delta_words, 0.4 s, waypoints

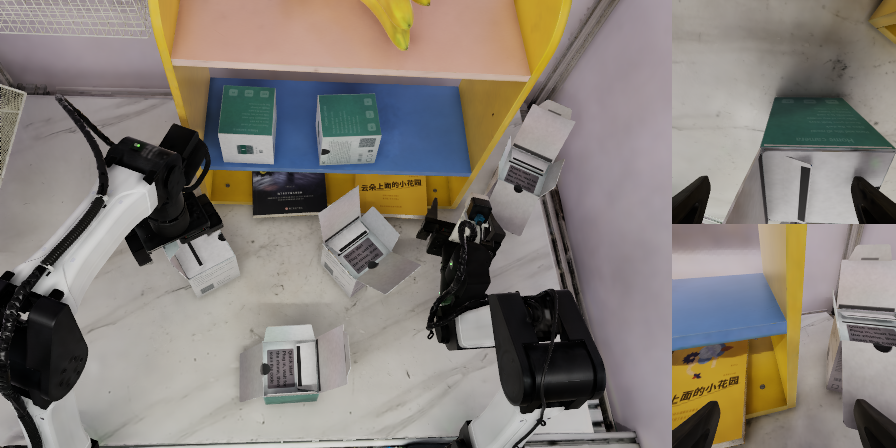R 296 848 435, 20 19 96, 98 2 -20, 94. L -199 832 350, -5 100 1, 85 4 52, 93. Camera 950, 7 90 43, 100 -8 0

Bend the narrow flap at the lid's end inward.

R right 0 L right 26 up 42 away 1 tipaway 7 tipleft 5 open 1
